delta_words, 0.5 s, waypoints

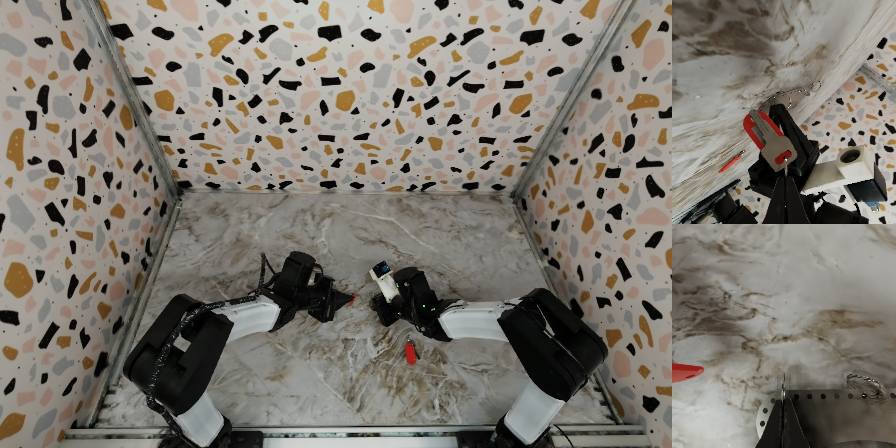R 130 855 453, -46 71 54, 81 9 58, 2. L 48 791 426, 79 54 30, 17 -66 73, 2. Camera 875, 2 77 64, 100 -2 0

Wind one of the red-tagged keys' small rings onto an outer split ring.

R right 0 tipaway 0 close 2 L right 0 close 2
